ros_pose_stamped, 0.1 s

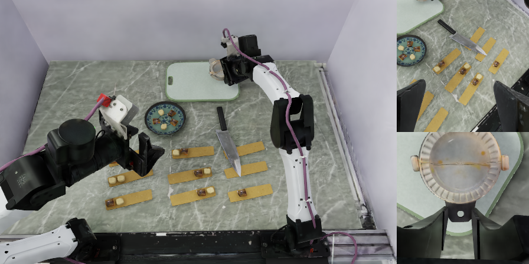R 595 -151 70, 60 34 -73, 50 -87 0, 30. L 168 99 351, 67 -67 -32, -67 -73 13, 88. Camera -179 6 955, 52 -3 -85, -2 -100 3
right_pose: {position: {x: 0.5953, y: -0.1514, z: 0.0697}, orientation: {x: -0.898, y: -0.241, z: -0.357, w: 0.094}}
right_gripper: {position: 0.0301}
left_pose: {position: {x: 0.1675, y: 0.0994, z: 0.3512}, orientation: {x: 0.771, y: -0.258, z: 0.520, w: 0.262}}
left_gripper: {position: 0.0876}

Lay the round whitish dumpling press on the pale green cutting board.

right_pose: {position: {x: 0.5955, y: -0.1530, z: 0.0627}, orientation: {x: -0.892, y: -0.255, z: -0.358, w: 0.104}}
right_gripper: {position: 0.0187}
left_pose: {position: {x: 0.1675, y: 0.0994, z: 0.3514}, orientation: {x: 0.771, y: -0.258, z: 0.520, w: 0.262}}
